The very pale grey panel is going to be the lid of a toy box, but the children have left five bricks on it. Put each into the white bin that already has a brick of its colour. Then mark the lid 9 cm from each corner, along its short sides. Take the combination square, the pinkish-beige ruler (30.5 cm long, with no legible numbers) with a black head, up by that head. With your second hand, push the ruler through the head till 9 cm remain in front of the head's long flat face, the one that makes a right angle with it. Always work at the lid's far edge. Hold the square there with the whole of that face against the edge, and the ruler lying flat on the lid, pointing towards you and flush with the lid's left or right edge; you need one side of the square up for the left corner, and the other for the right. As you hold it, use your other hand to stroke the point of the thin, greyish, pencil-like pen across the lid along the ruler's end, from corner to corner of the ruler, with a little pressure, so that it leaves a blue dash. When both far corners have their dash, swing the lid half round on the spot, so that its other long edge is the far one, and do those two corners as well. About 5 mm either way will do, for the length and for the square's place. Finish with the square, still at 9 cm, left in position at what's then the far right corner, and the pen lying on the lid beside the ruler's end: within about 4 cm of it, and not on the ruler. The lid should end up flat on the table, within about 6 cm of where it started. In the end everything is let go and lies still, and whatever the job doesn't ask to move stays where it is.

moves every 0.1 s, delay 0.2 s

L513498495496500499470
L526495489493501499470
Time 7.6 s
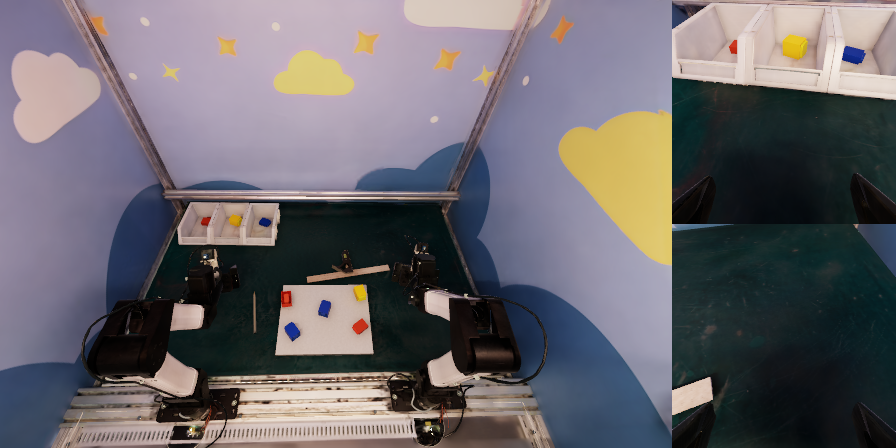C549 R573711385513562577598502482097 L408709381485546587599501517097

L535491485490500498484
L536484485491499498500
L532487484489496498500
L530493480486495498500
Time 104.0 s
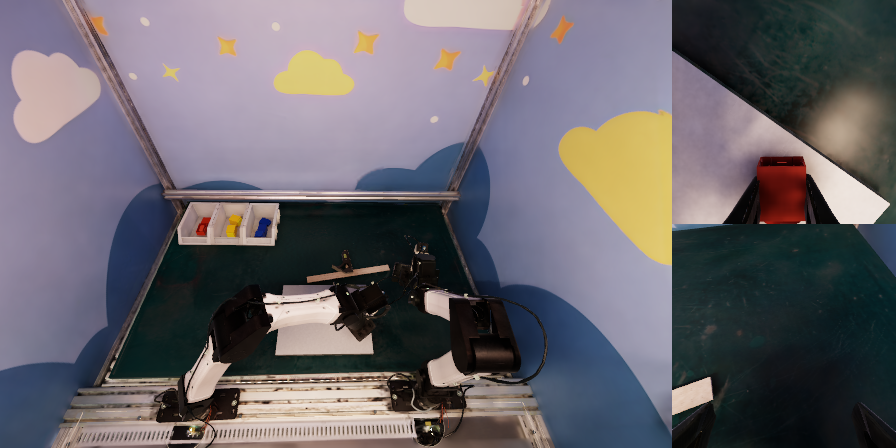C549 R573711385513562577598502482097 L526719337527594521560500420031

L497471503500500500505
L487466509501498499500
L477465512501497499500
L464470519502495498500
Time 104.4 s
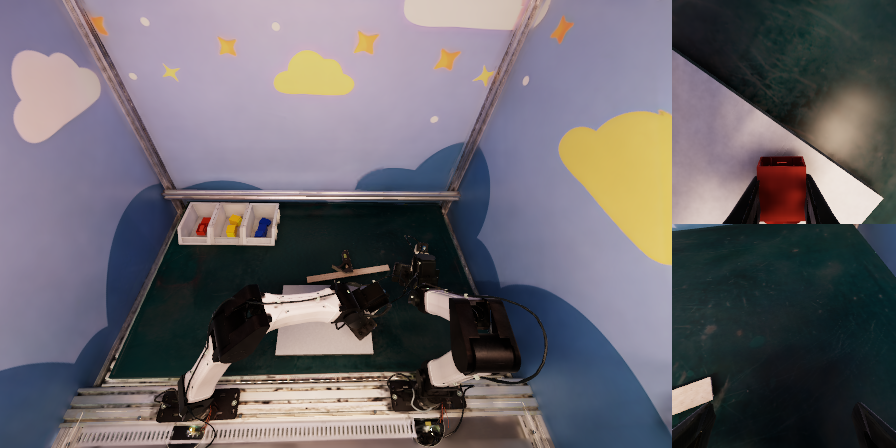C549 R573711385513562577598502482097 L527716337526594520560501420031

L458473523503494498500
L456478524503494498500
L460481524504494497500
L462483524505495496500
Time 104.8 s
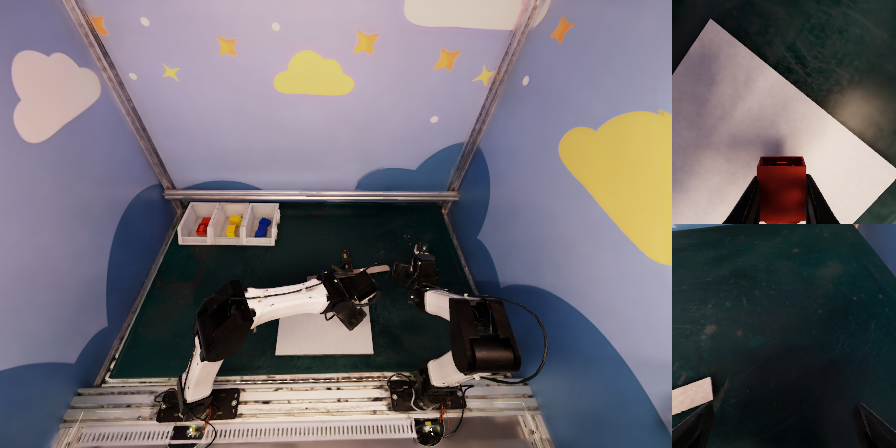C549 R573711385513562577598502482097 L515710344524594523565502424031

L463482524505495495500
L465481525506495495500
L466480526506495495500
L466481525506495495500
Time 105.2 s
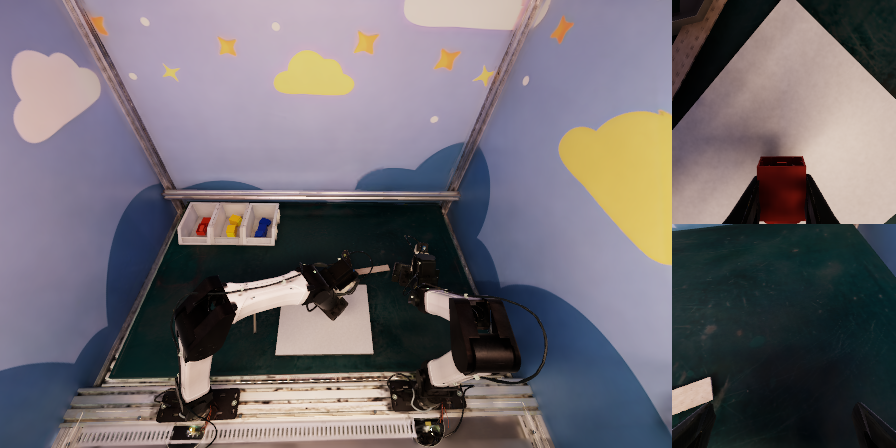C549 R573711385513562577598502482097 L502709351522594526571503430031

L465483525506495495500
L464483524506495495500
L465483524506496495500
L466483523506496495500
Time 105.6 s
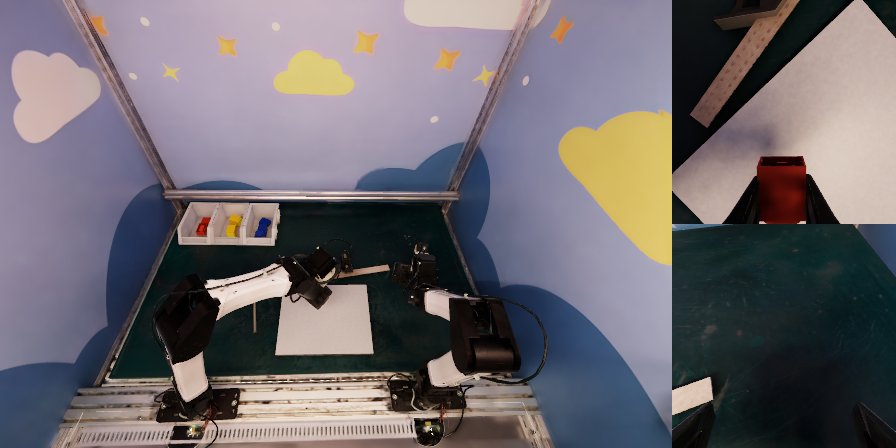C549 R573711385513562577598502482097 L490707359520593531576504436031

L467483523506497494500
L467484522506497495500
L467484522505497495500
L467484522506497495500
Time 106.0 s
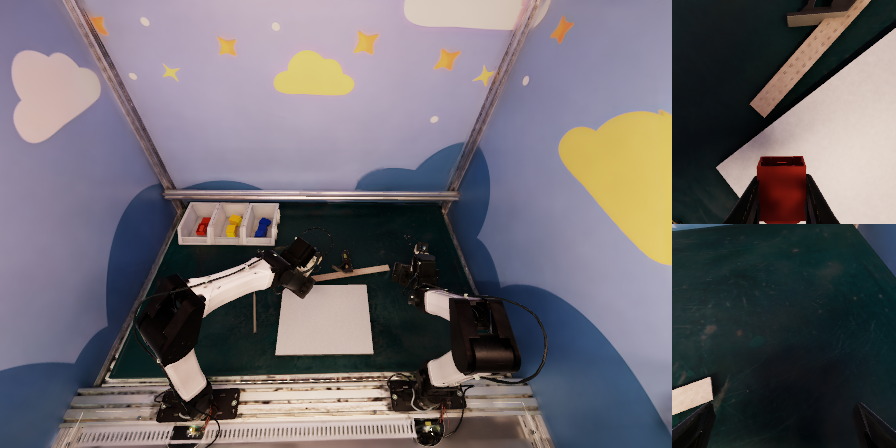C549 R573711385513562577598502482097 L477705367519592535581506442031

L467484522506497495500
L466485521506497495500
L467484522506497495500
L467484522506497495500
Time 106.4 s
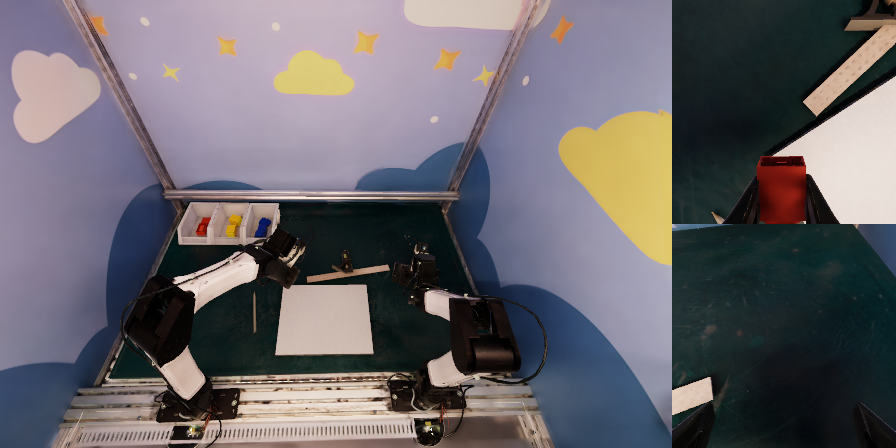C549 R573711385513562577598502482097 L467704373517591538585506447031

L468484522507497495500
L468483522507497495500
L468482523507497495500
L468481524508497495500
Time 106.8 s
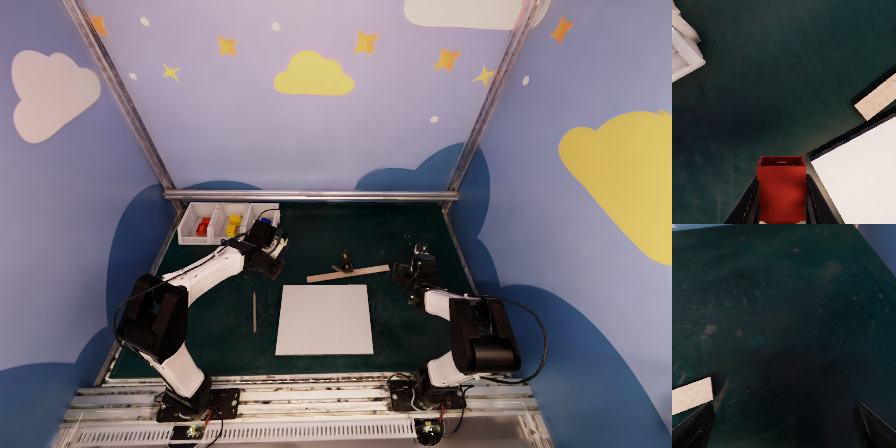C549 R573711385513562577598502482097 L453703381515590542589506455031

L469480526508497496500
L471479529509497496500
L471479530509498496500
L470484530508497496500
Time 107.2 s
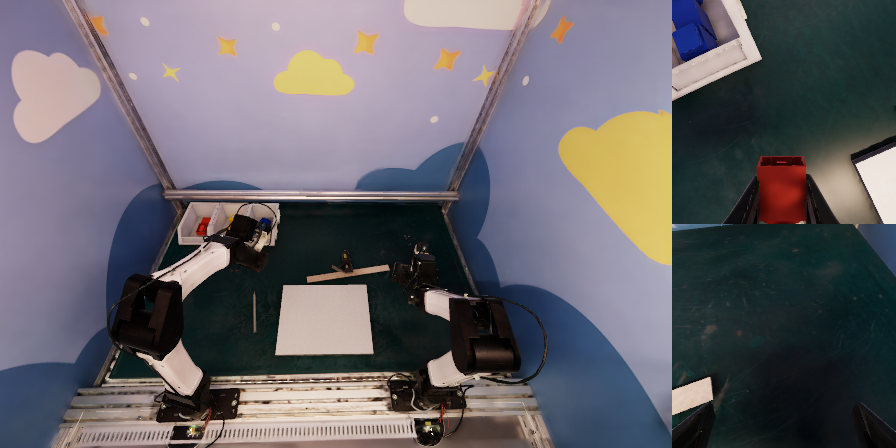C549 R573711385513562577598502482097 L440701387513588545592506462031

L468488529506497496500
L469488529506497496500
L469486530507497496500
L469485529507497497500
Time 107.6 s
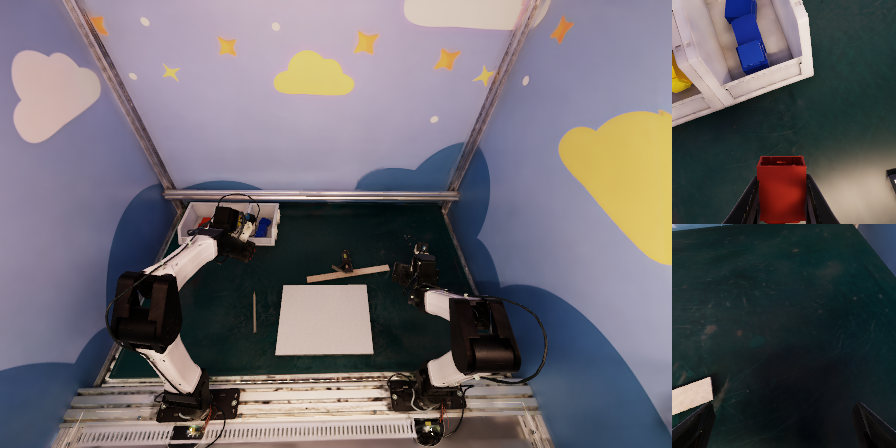C549 R573711385513562577598502482097 L430699393512587549595505468031

L468486529507497497500
L468486529507497497500
L467487528507497497500
L467486527507497497500
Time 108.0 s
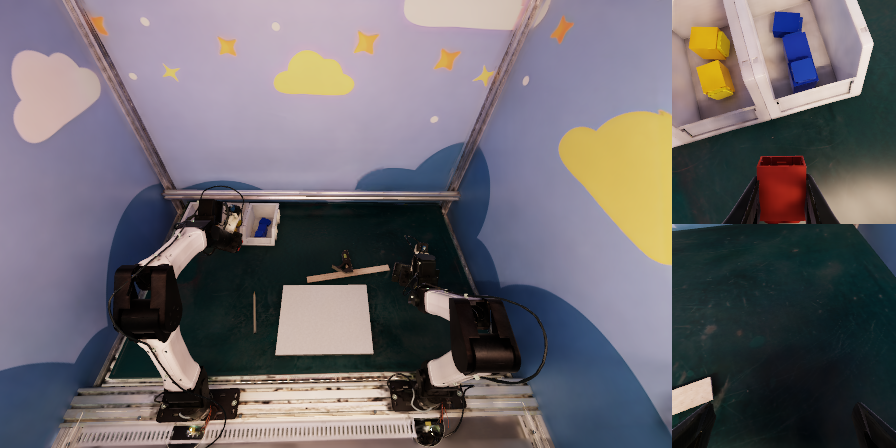C549 R573711385513562577598502482097 L416697402509585552597505476031

L467486527507497497500
L467486527506497497500
L467487527506497497500
L467488526505497497500
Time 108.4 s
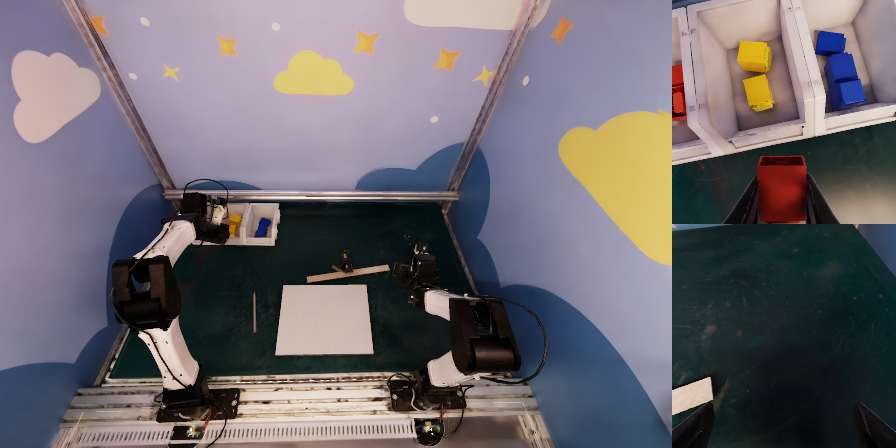C549 R573711385513562577598502482097 L406696409506583556598505482031

L467489524505497497500
L466489523505497497500
L466489523505497497500
L466489523505496497500
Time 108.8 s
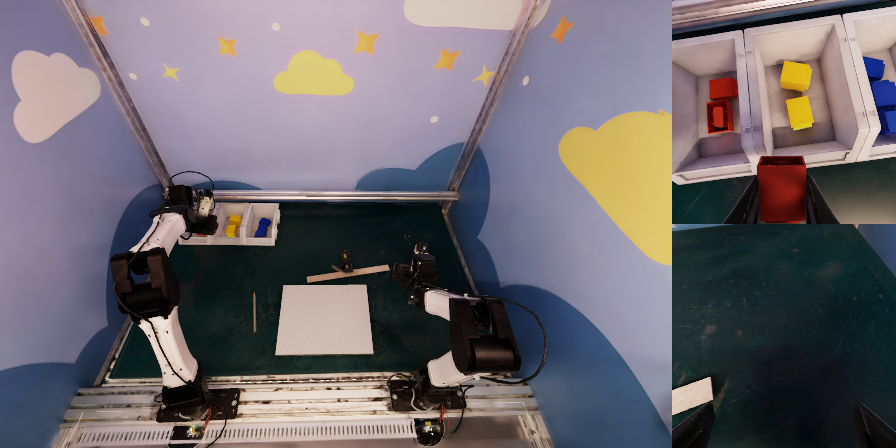C549 R573711385513562577598502482097 L392694418503580559599504489031

L467489523504496497500
L479491515503498497500
L481493514503498497500
L483496511503499497500
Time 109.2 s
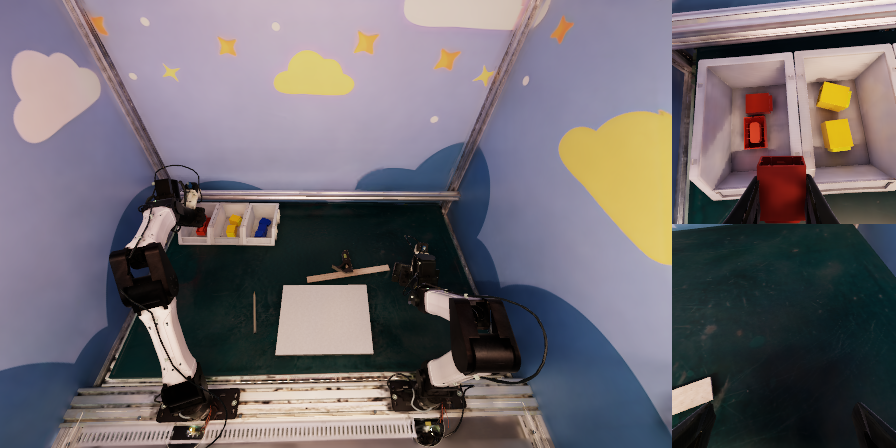C549 R573711385513562577598502482097 L380692426500578562600504496031

L482495514504498497500
L485496510503499497500
L491500507503499497500
L496502505503500498500
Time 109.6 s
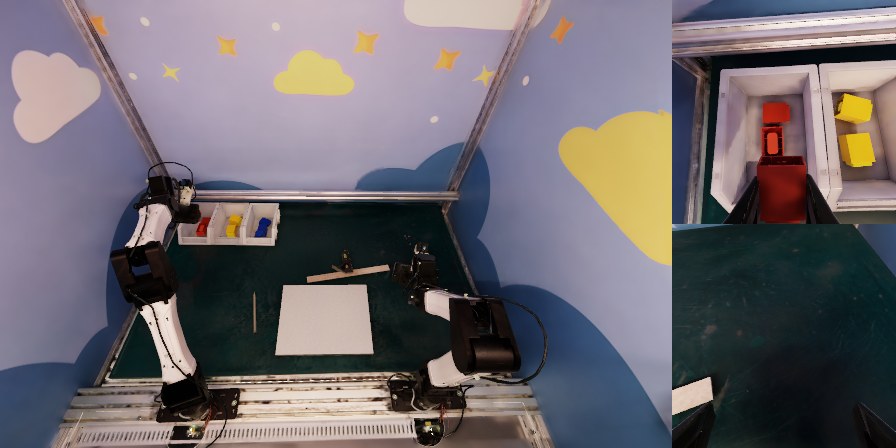C549 R573711385513562577598502482097 L376693428499578562600503498031

L498504505503500498500
L498506505503500498500
L497508505503500498500
L497510505503500498500
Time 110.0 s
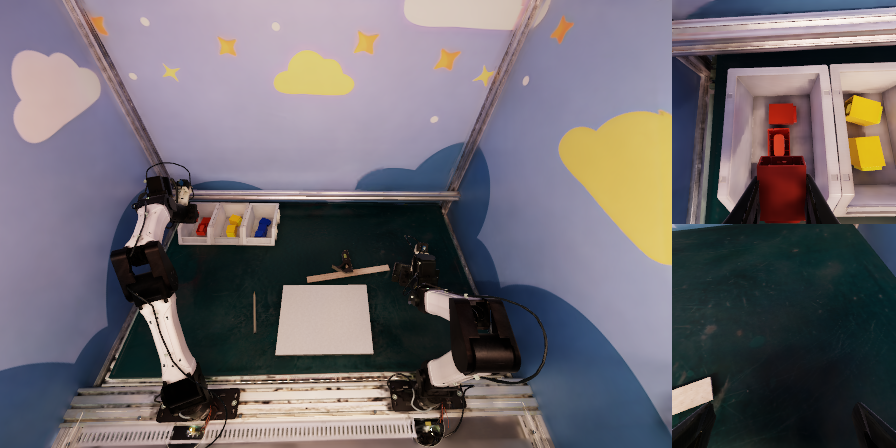C549 R573711385513562577598502482097 L374694429498578562600503499031

L496510505504500498500
L496508505504500498500
L496504505504500498500
L496499506504500498500
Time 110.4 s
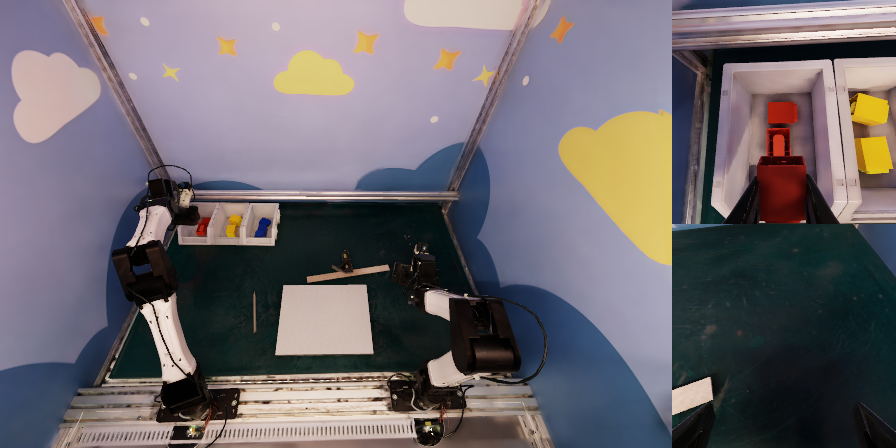C549 R573711385513562577598502482097 L374698429498579562600503499031

L497498505504500498500
L497497505504500498500
L498496505504500498500
L498497504504500498500
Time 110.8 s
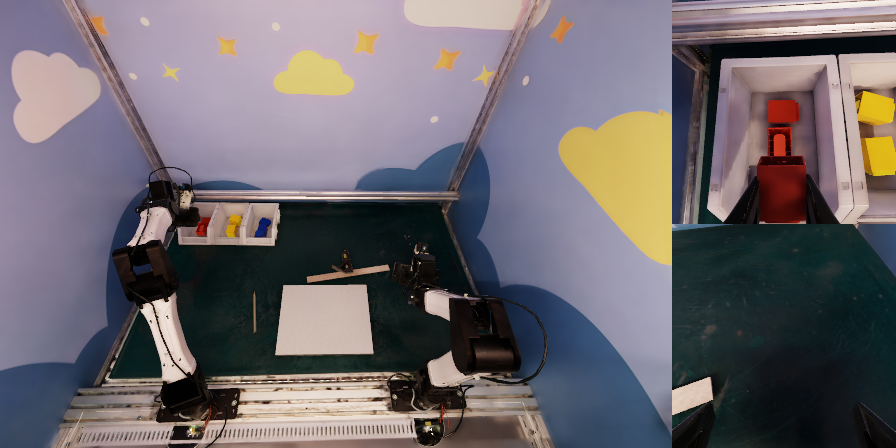C549 R573711385513562577598502482097 L373699430498579562600503499031

L499498502
hold
hold
hold
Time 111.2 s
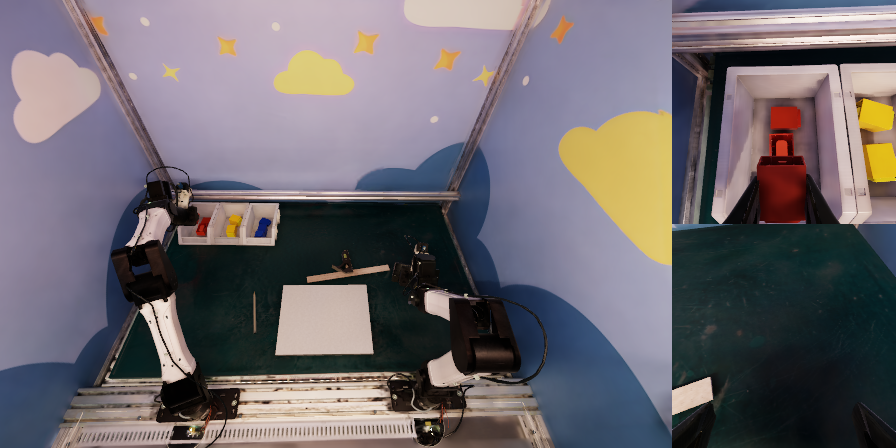C549 R573711385513562577598502482097 L372699431500577564600501500031

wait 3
L500498500
L500498500
L500498500
L500508498
L499517497
L499516497
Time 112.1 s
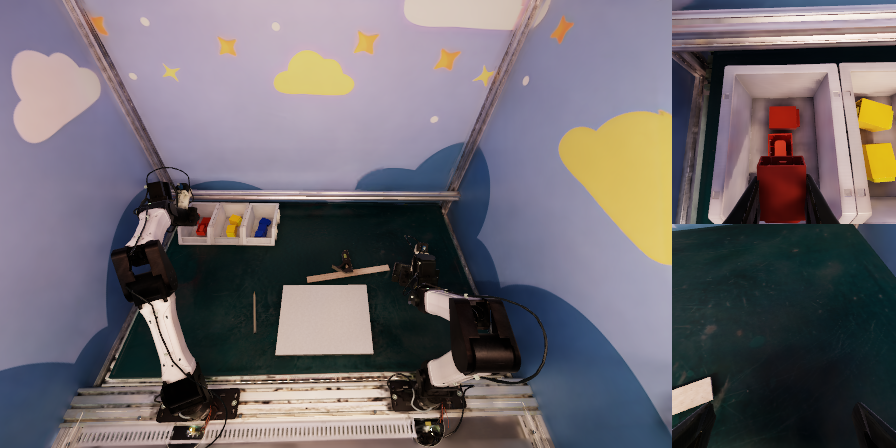C549 R573711385513562577598502482097 L373699431500576564600501499031

L498510500
L497504504504500502500
L497506504503500502500
L497507503
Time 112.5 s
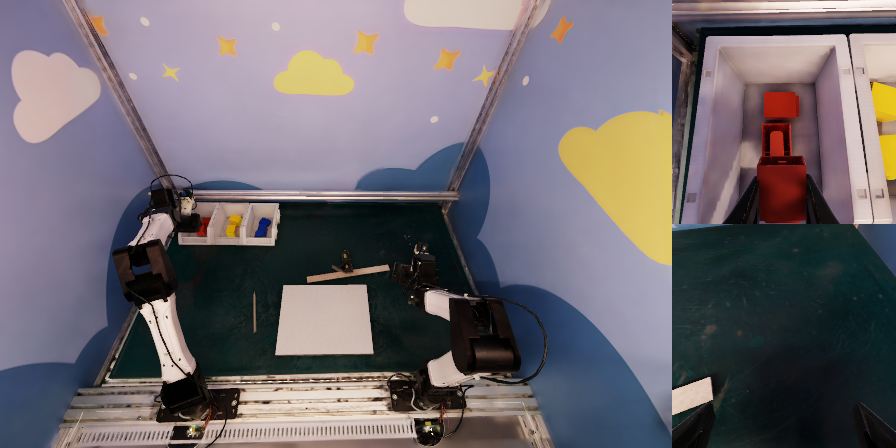C549 R573711385513562577598502482097 L373707429501578563600500499031

L497502504
L497505503
L498507502
L498511501
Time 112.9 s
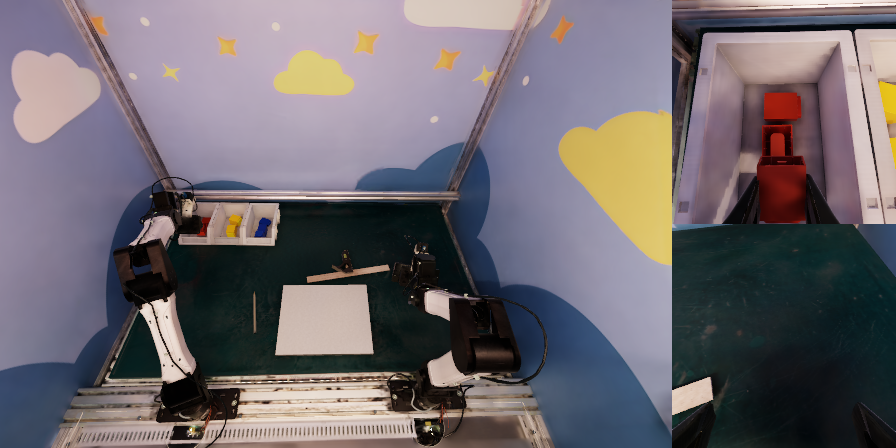C549 R573711385513562577598502482097 L373708429500577564600501499031

L498513501
L498512501
L498511501
L498510500
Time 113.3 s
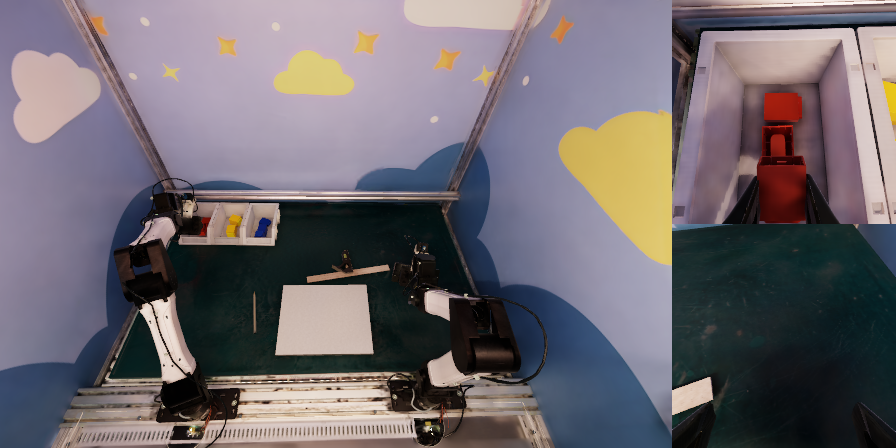C549 R573711385513562577598502482097 L373709430500576565600501499031

L499509500499500500514
L499509500499500500512
L499508500499500500508
L499509500
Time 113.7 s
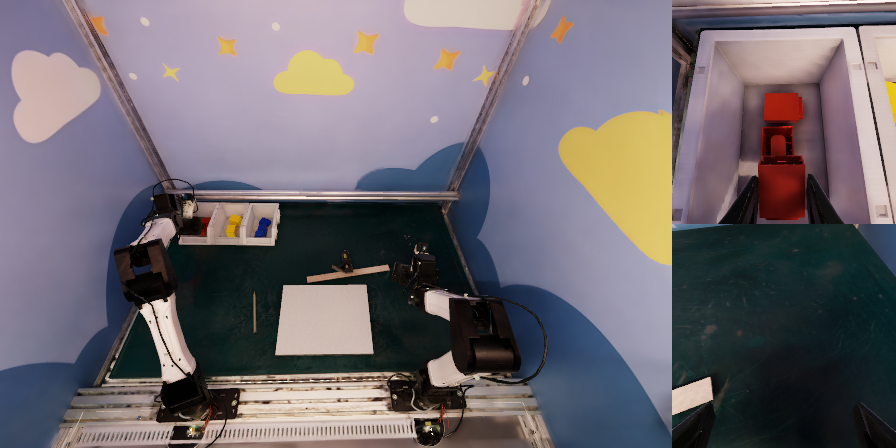C549 R573711385513562577598502482097 L373710430500576565600501499043

L499509499
L499508499
L499505499
hold
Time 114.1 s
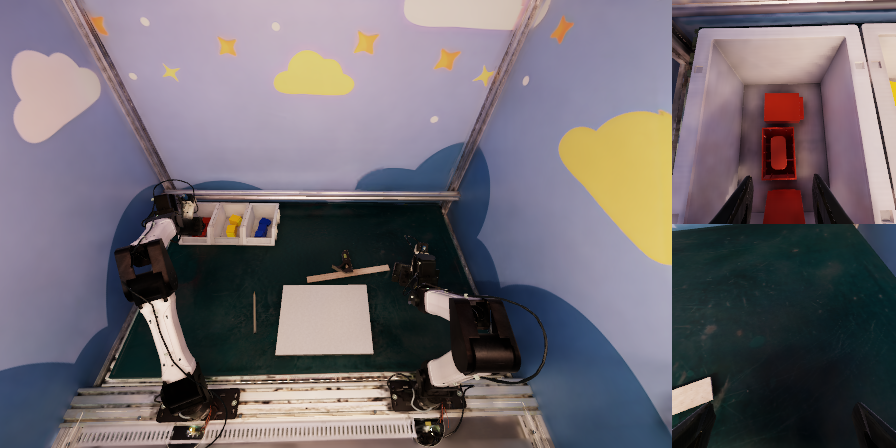C549 R573711385513562577598502482097 L373711430500576565600501499043

hold
hold
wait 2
R488496504496498500460 L500485500
R476493507491496500460 L500470500
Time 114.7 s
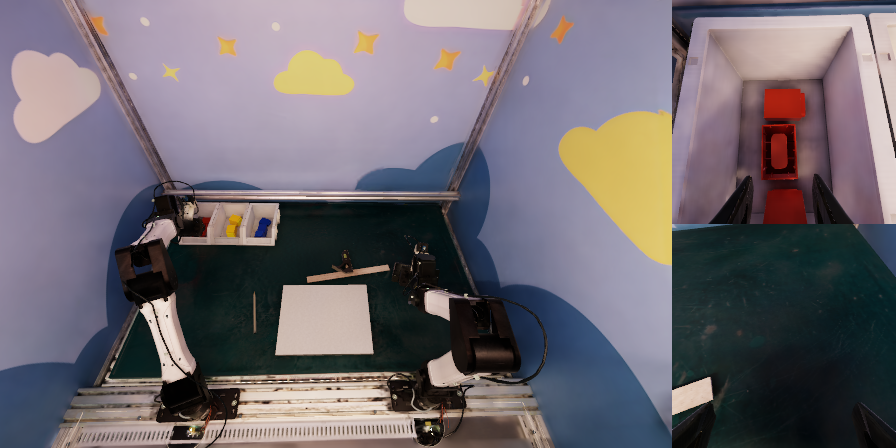C549 R573711385513562577598502482097 L372712430500576564600501500043

R465492511487494500475 L500456500
R461496510484494500500 L500444501
R462507504479495499500 L501440498
R463513500476496498500 L502440495
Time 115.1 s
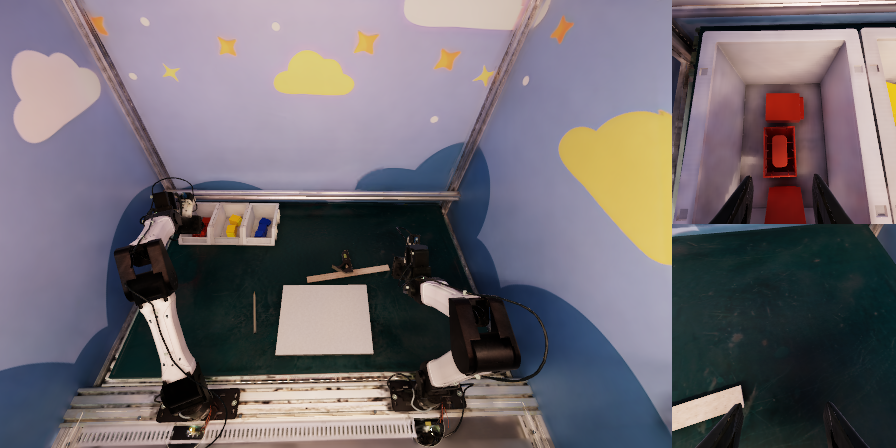C549 R563705391506565575600501490055 L372705431500577564600501500043

R464512499476496498500 L508444486498501500500
R465510499477496498500 L513446479
R465510497477496497500 L522463467495502500500
R464510497476495497500 L529470461495502501500
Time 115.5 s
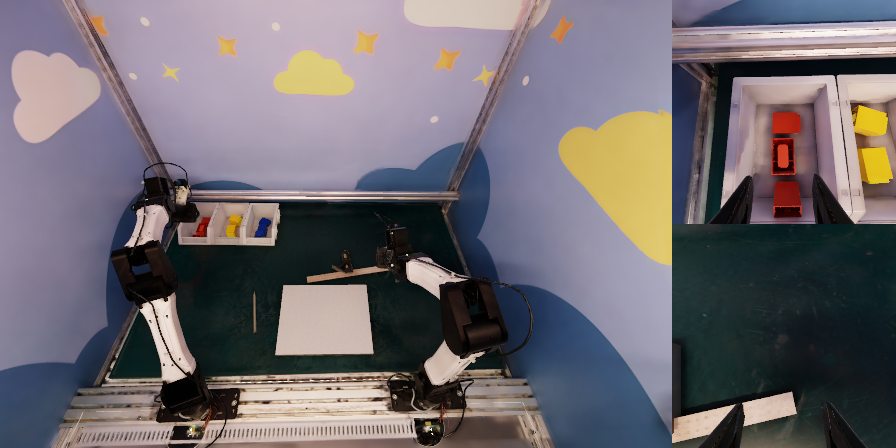C549 R551705395502576565600500498055 L372694431500577564600501500043

R464509496476495497500 L533477458496503502500
R464509495476495498500 L534483460497503502500
R473510490479496498500 L534487464498503503500
R481512487481497498500 L530488467499503504500
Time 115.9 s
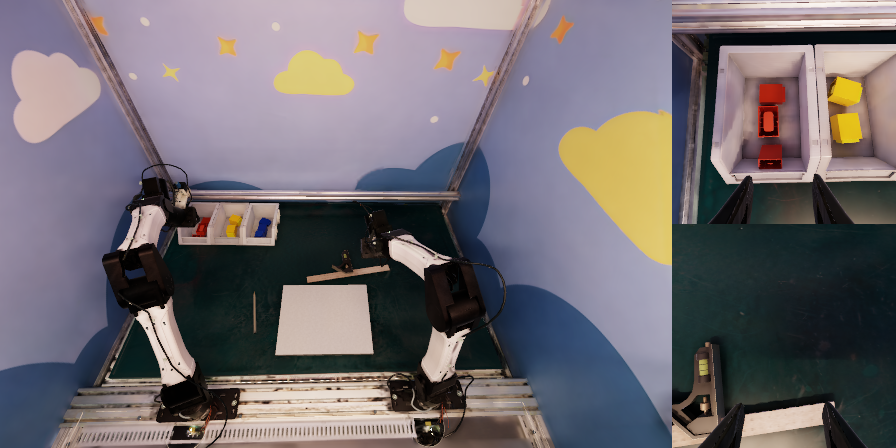C549 R536703401499587550600498506055 L380692417503582557600498498043

R489513484483498498500 L528486468500502504500
R490511487485498498500 L527485468500502504500
R488509489487498499500 L527486468500501504500
R486507490488498499500 L528487468500501503500
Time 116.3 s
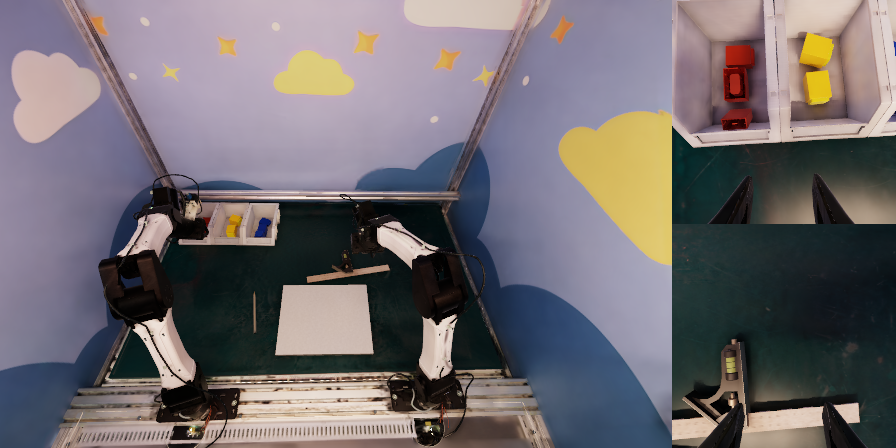C549 R530704401498592540599498510055 L390694406504586551600498494043

R485507491488498499500 L528490467499501503500
R486507491488498499500 L527492467499500502500
R487508491488498499500 L527493466499500502500
R488509490487498499500 L526493466498500502500
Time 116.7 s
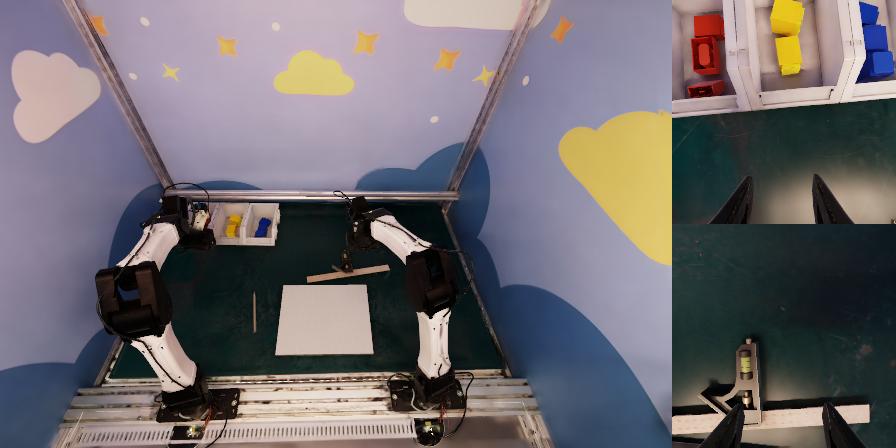C549 R526703402497593535599498513055 L398695397505588548600499491043

R487509490487498498500 L527494466498500503500
R486508489487498498500 L526495465498500502500
R489512488488498498500 L527498462496500502500
R492516487488498498500 L526499462496499502500
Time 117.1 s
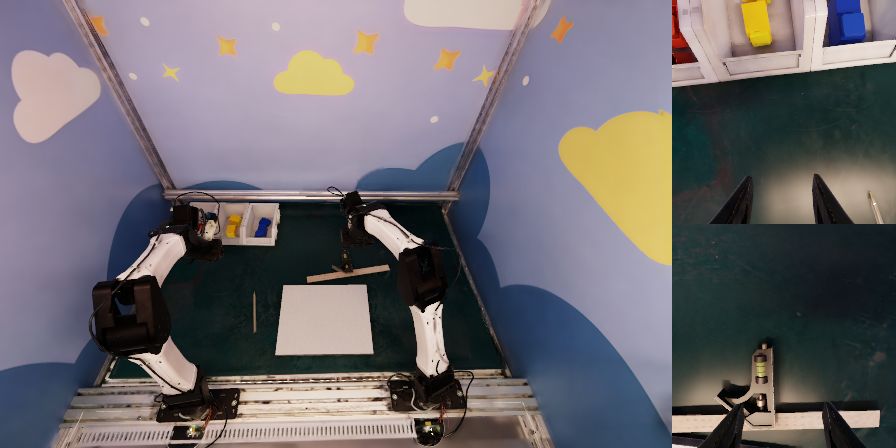C549 R521702404496595530599499515055 L407696387505589545599500489043

R496520487489499498500 L526500461495499502500
R495520489490499498500 L525502459495499502500
R496516489492499498500 L515499470496498502500
R495513491493499499500 L513499472496498502500
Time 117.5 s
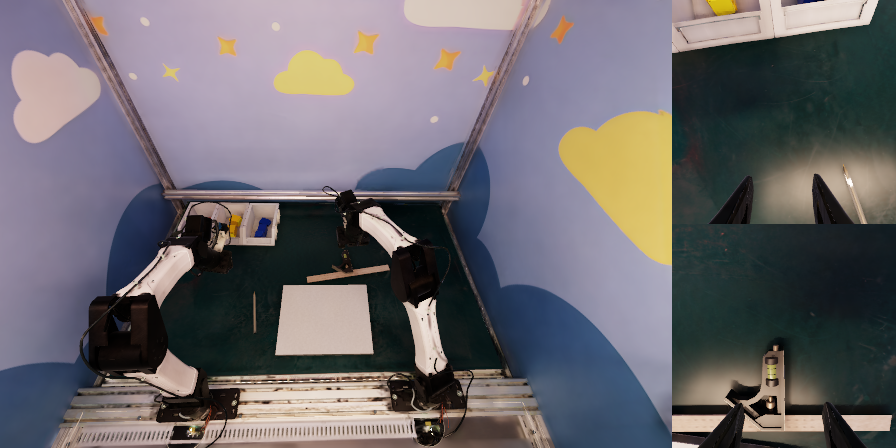C549 R518705405496597525599500517055 L417698377506591541599500486043

R495512491493499499500 L512499474496498502500
R496513492493499499500 L513502470496499502500
R497513491493499499500 L510499476496499501500
R498511489493500499500 L508498479497498501500
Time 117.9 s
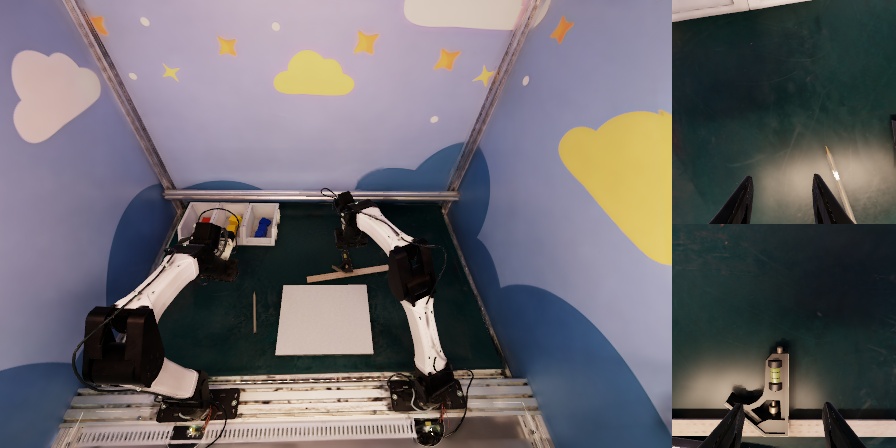C549 R517707405496597523598500518055 L423700369506592538599500485043

R499509489493500499500 L506498482497498501500
R499507489494500499500 L506499480497498502500
R499508490494500498500 L506499481497499502500
R500509489494500498500 L504498482498499502500
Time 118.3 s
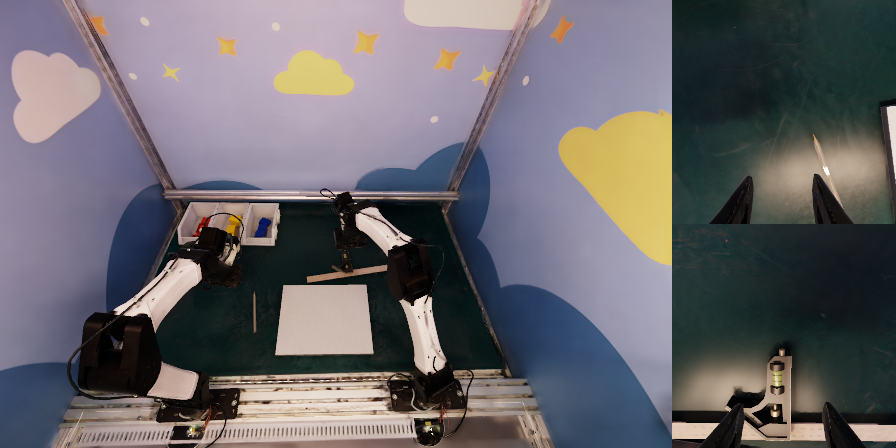C549 R517708405496597522598500518055 L425700366507593536599499485043

R500508491495500498500 L503498483498499502500
R500505493496500499500 L503498483498499502500
R501502496 L503498484497499502500
L501498486498498502500
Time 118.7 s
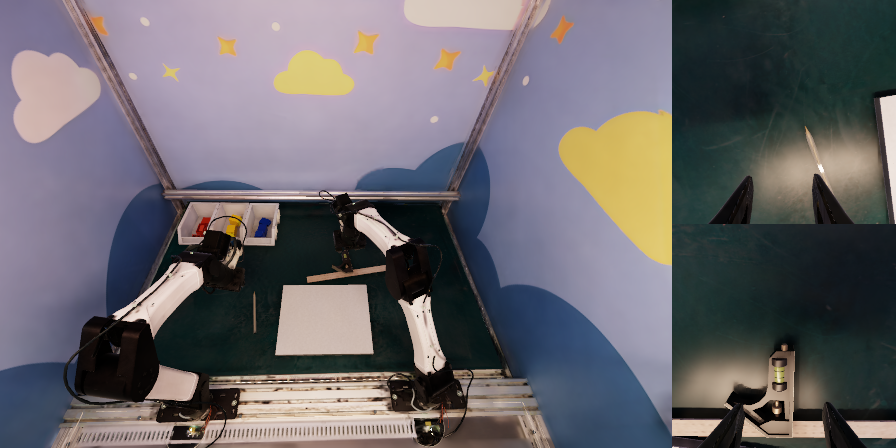C549 R516710403497598518598500518055 L428701363507593535599499484043

L499498487498498502500
L498498489498498502500
L498497490
L498497490
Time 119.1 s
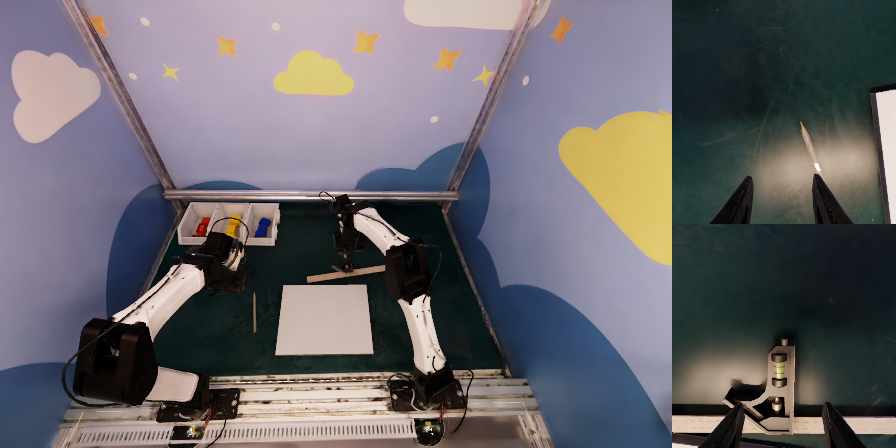C549 R517710402497599517598500518055 L429701362507594534599499485043

L498497490
L499497492
L499499494
L499500497
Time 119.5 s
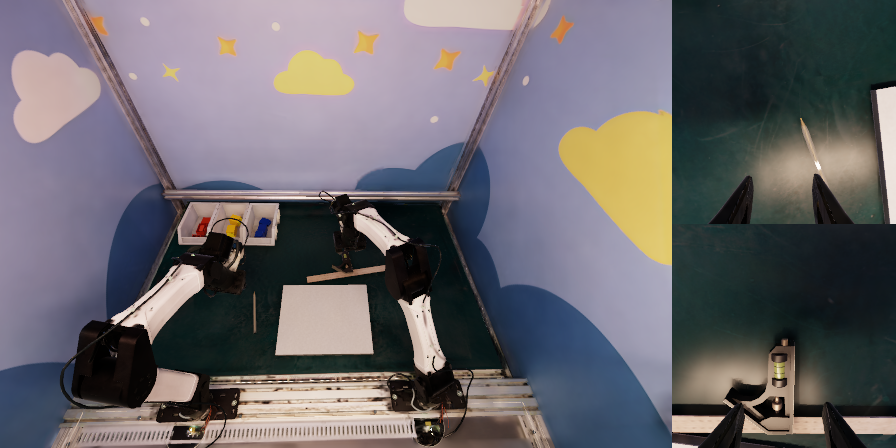C549 R516710402497599517598500518055 L429700360506594534599499485043

L499501498
hold
hold
hold
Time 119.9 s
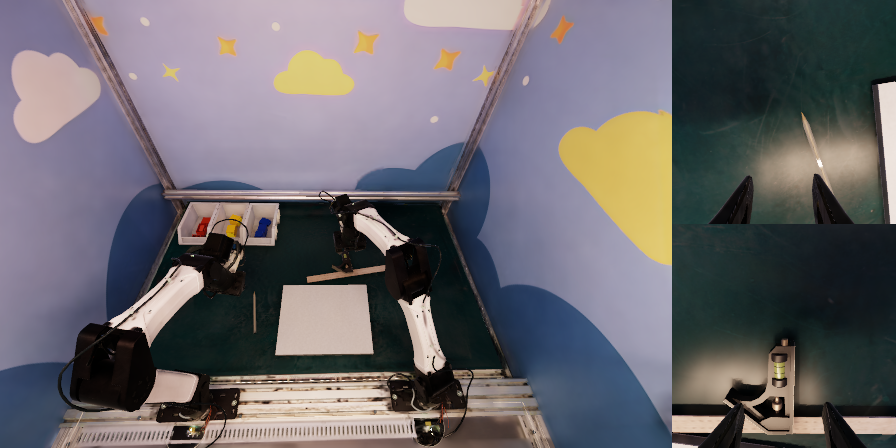C549 R516710402497599517598500518055 L428700359505594533599500486043

hold
R499509500
R498516499
R497520498501500500500
R497521497
R497517499
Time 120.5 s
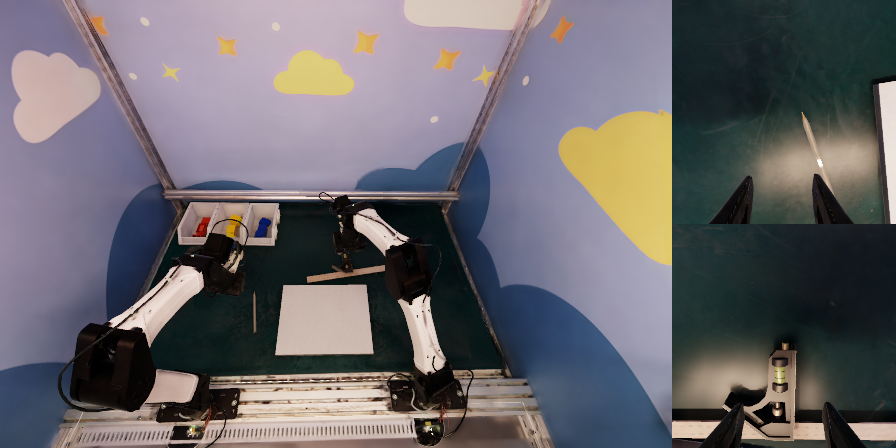C549 R516712402497598517598500518055 L428700359505594533599500486043

R497513501
R498509501
R498510500
R499512498
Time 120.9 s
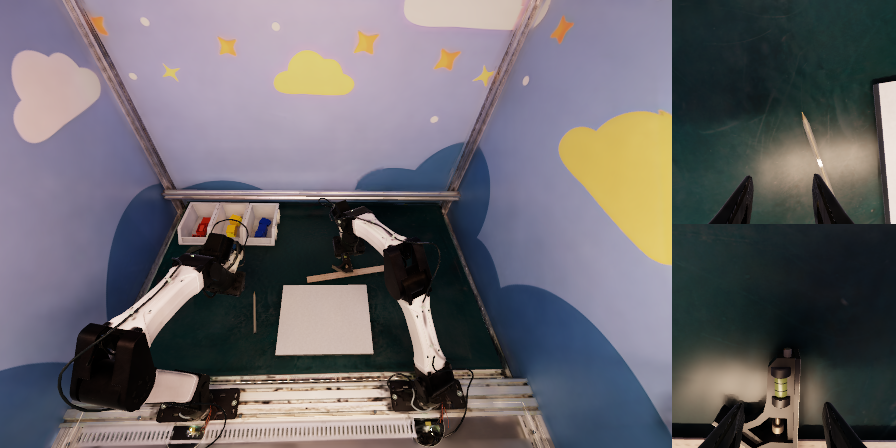C549 R516716402496598518598500518055 L428700359505594533599500486043

R500515497
R500517497
R500515497
R500513497
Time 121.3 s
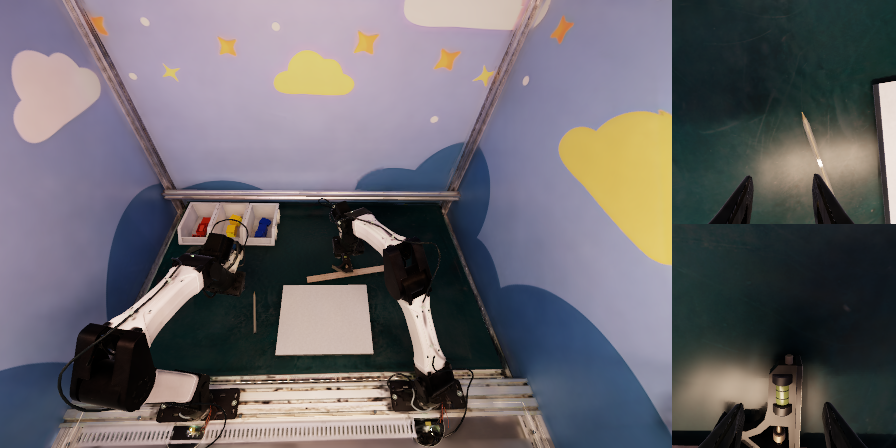C549 R515718403496598519598500518055 L428700359505594533599500486043

R500510496
R501509496
R501509495
R501509495
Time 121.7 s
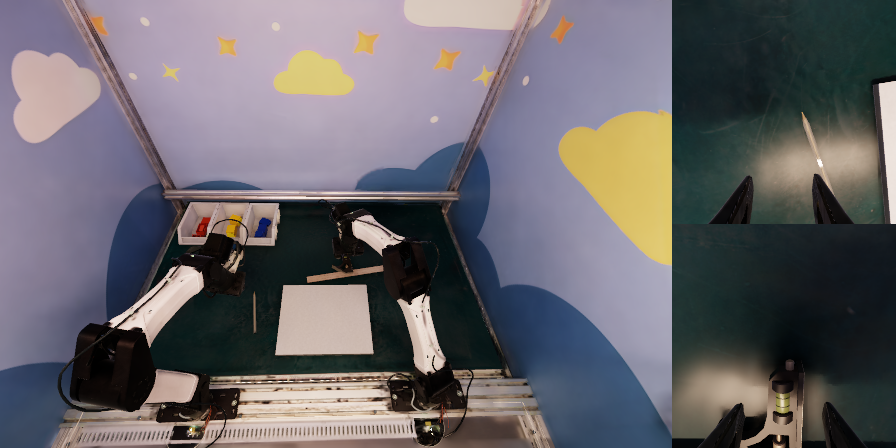C549 R515719403496598519598501518055 L428700359505594533599500486043

R501507496
R500504498
R500502499
hold
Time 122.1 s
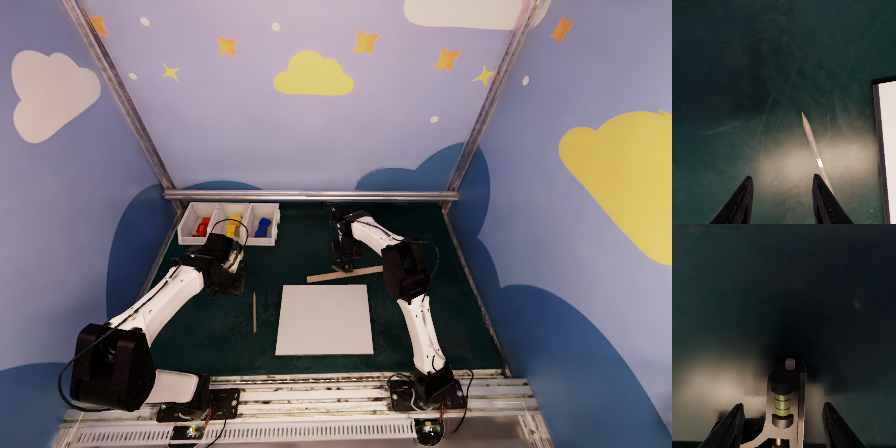C549 R515720402496598518598500518055 L428700359505594533599500486043

hold
hold
hold
R501500500500500499460
R501500500500500499460
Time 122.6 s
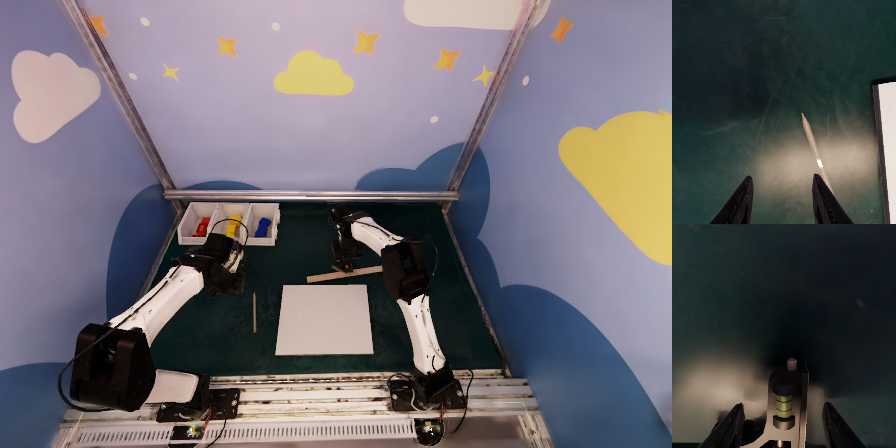C549 R515721402497598518598500518055 L428700359505594533599500486043

R501500500500500500464
R500500500500500500472
R500500500500500500472
R500500500500500500472
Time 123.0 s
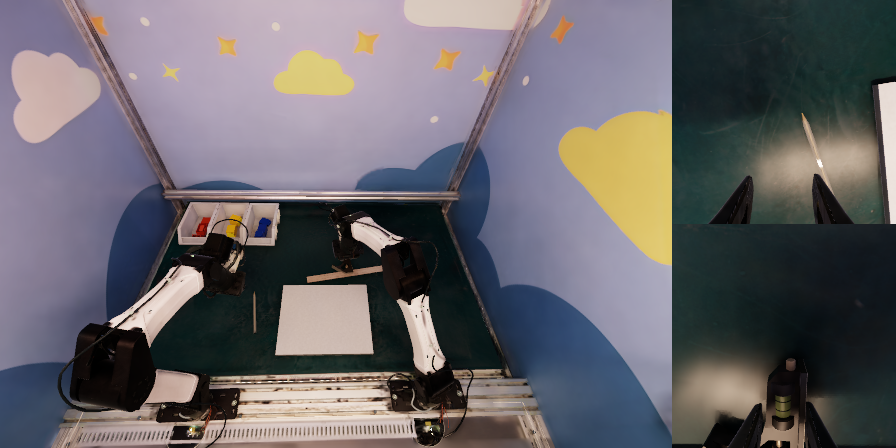C549 R515721402497598518598500518028 L428700359505594533599500486043

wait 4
R501486500
R501473500
R504460499500503500490
R506447499501506501490
R512449499503514502490
R519455498503520502490
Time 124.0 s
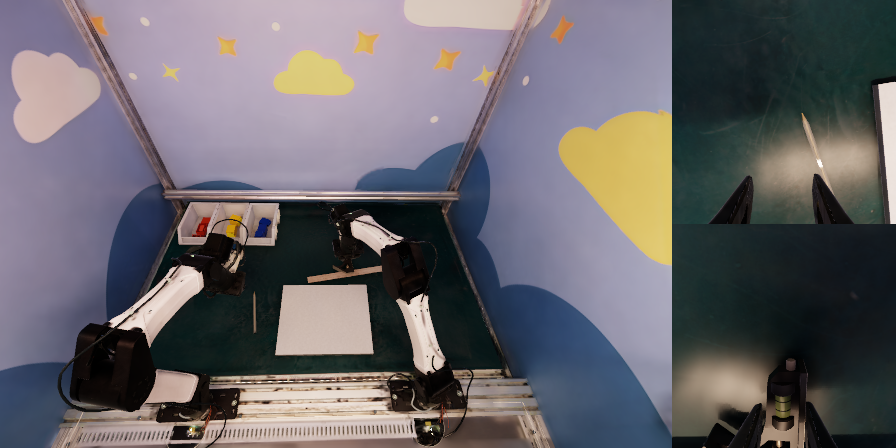C549 R516719401499599515598498517028 L428700359505594533599500486043

R524463496504525502490
R528463496505528503490
R530463498507530503490
R529461500508530503490
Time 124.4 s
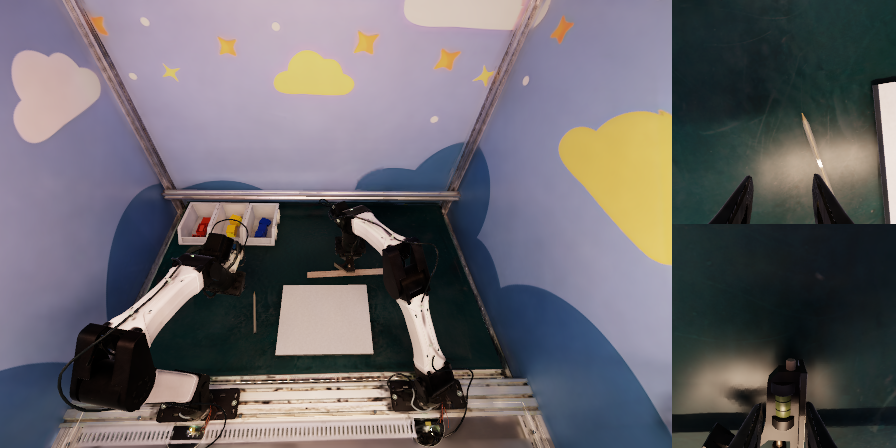C549 R521717398505599511600496498028 L428700359505594533599500486043

R527461502509530503490
R526463501509529503490
R527464501509529503490
R527465500508530503490
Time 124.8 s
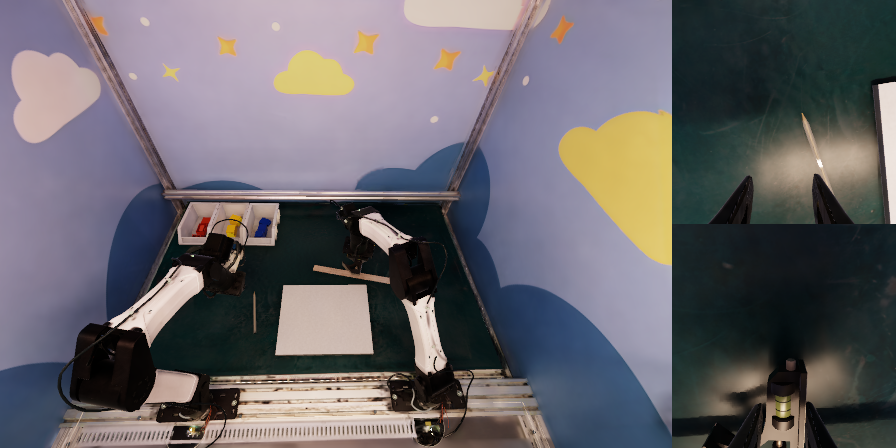C549 R529716396510599510595494471028 L428700359505594533599500486043

R527465501509530503490
R527466500509530503490
R528467499508530502490
R528467500508530502490
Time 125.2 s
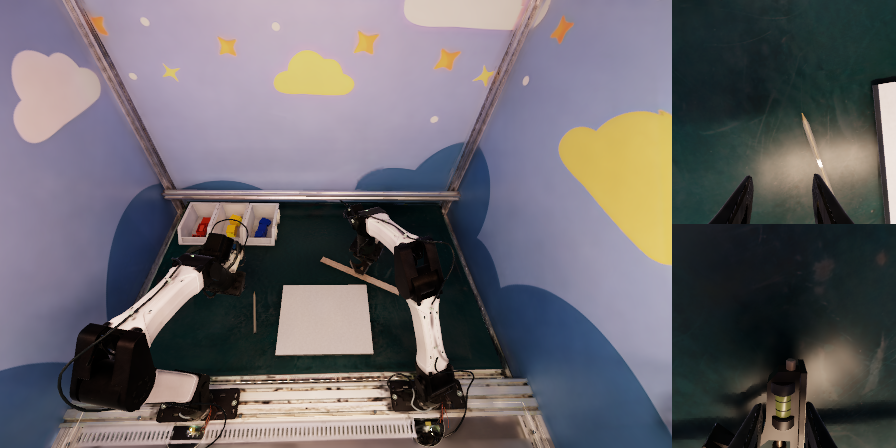C549 R536717395513599507584493446028 L428700359505594533599500486043

R528468499508530502490
R529468497508529502490
R528468496507529501490
R528468497507529501490
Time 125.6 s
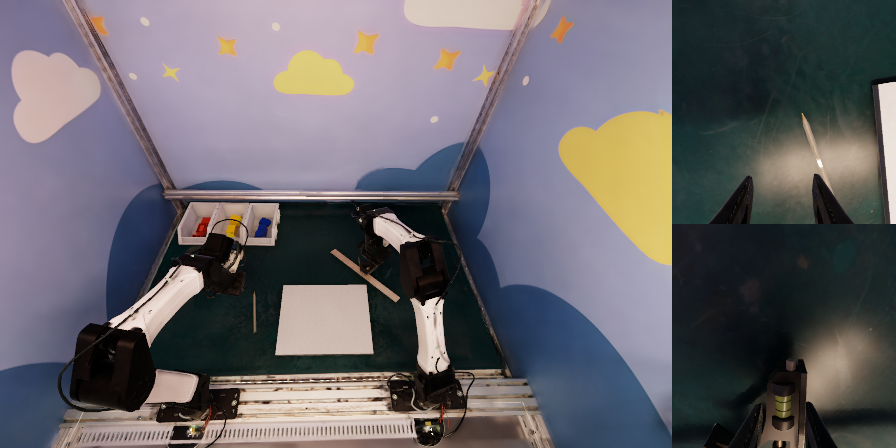C549 R544717394516599505566493425028 L428700359505594533599500486043

R528469497507529501490
R529470495507529501490
R529470494506529500490
R529470494506530500490
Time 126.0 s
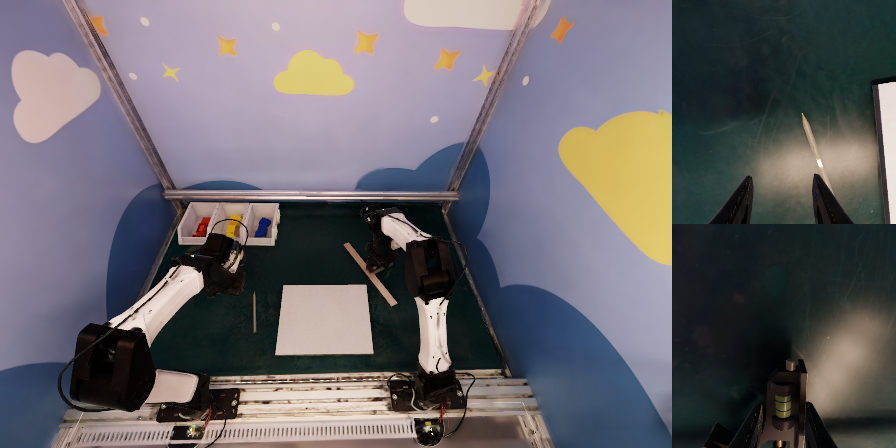C549 R551717393517599501543494410028 L428700359505594533599500486043

R528473495506529500490
R528477494506529500490
R521483495506521500490
R513487497506514500490
